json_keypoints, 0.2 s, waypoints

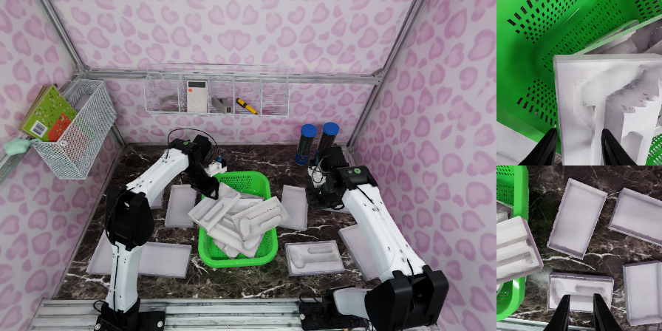R 282 -271 218, 33 3 -95, 11 -99 0, 21. L 386 73 124, -5 -28 -96, -64 -72 25, 44. Camera -109 -32 876, 64 -4 -77, -5 -100 1
{"right": {"points": [242.9, -275.4, 331.3, 279.6, -251.0, 217.9, 284.2, -291.8, 218.0]}, "left": {"points": [391.6, 107.1, 239.3, 365.1, 49.7, 132.4, 406.2, 96.1, 116.5]}}

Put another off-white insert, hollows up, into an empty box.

{"right": {"points": [242.7, -275.4, 331.3, 279.5, -250.7, 217.9, 284.1, -292.1, 218.0]}, "left": {"points": [391.7, 106.9, 239.4, 366.2, 51.0, 131.9, 404.9, 94.8, 116.9]}}
